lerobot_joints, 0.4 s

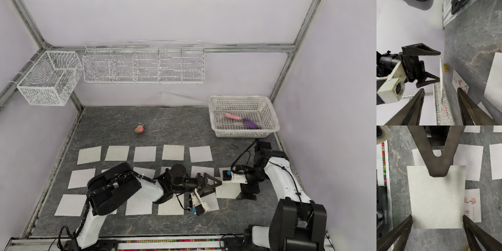R joints -10 78 52 -68 -22 -99, 204 -272 91, 0 39 -92, 100 -2 -1, 88. L joints -57 122 55 57 33 97, 207 -184 93, -2 -99 -15, 0 15 -99, 60. Camera -109 -56 883, 63 -2 -78, -2 -100 1
{"right_j1.pos": -9.6, "right_j2.pos": 77.6, "right_j3.pos": 51.5, "right_j4.pos": -68.1, "right_j5.pos": -22.1, "right_j6.pos": -99.1, "right_grip.pos": 96, "left_j1.pos": -56.8, "left_j2.pos": 122.5, "left_j3.pos": 55.2, "left_j4.pos": 56.6, "left_j5.pos": 33.2, "left_j6.pos": 96.9, "left_grip.pos": 65}

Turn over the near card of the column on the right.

{"right_j1.pos": -9.6, "right_j2.pos": 77.6, "right_j3.pos": 51.5, "right_j4.pos": -68.1, "right_j5.pos": -22.1, "right_j6.pos": -99.1, "right_grip.pos": 93, "left_j1.pos": -57.1, "left_j2.pos": 122.3, "left_j3.pos": 55.7, "left_j4.pos": 55.7, "left_j5.pos": 33.2, "left_j6.pos": 96.3, "left_grip.pos": 65}
